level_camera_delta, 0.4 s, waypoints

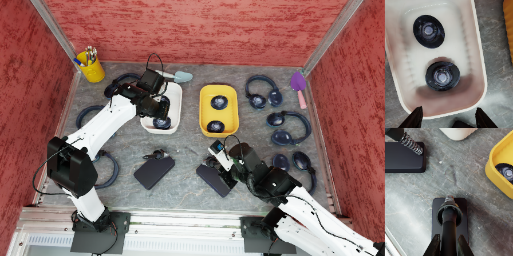R 101 741 208, -45 80 41, 68 0 73, 16. L -123 758 425, 14 93 33, 96 -6 -26, 57. Camera 901, 1 90 43, 100 -1 0

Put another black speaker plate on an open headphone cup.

R529464471501501500484 L501524528495493502501
